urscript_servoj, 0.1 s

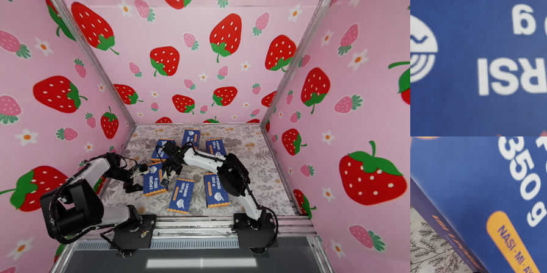R joints 57 124 102 -42 -24 -103, 222 165 113, -13 56 -82, 29 81 51, 0. L joints 24 81 49 -72 31 101, 184 292 103, 2 -56 -83, -96 -25 14, 89. Camera -73 -51 800, 64 -1 -77, -1 -100 0
servoj([1.0034, 2.1623, 1.7842, -0.7385, -0.4239, -1.7915]) # right
rq_move(255) # right
servoj([0.4149, 1.4159, 0.8515, -1.2492, 0.5399, 1.7607]) # left
rq_move(16) # left

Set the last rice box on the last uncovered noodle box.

servoj([1.0401, 1.9675, 1.5795, -0.4988, -0.4634, -1.6862]) # right
servoj([0.2571, 1.3353, 0.8423, -1.2960, 0.7552, 1.6723]) # left
rq_move(14) # left
